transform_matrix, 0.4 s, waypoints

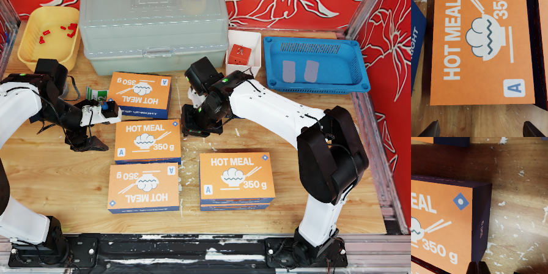R 284 -8 90, 3 41 -91, 10 -91 -41, 0. L 275 206 92, 4 -55 -84, -100 -6 -1, 70. Camera -128 -16 852, 47 -4 -88, -1 -100 5
right matrix: 0.995 0.096 0.032 0.284 0.074 -0.908 0.413 -0.008 0.069 -0.409 -0.910 0.090; gripper: 0.000
left matrix: 0.046 -0.998 0.044 0.275 -0.834 -0.063 -0.548 0.206 0.550 -0.012 -0.835 0.092; gripper: 0.070

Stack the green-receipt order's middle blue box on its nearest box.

right matrix: 0.994 0.091 0.052 0.287 0.063 -0.914 0.400 -0.010 0.084 -0.394 -0.915 0.089
left matrix: 0.052 -0.998 0.034 0.273 -0.833 -0.062 -0.549 0.206 0.550 0.000 -0.835 0.092
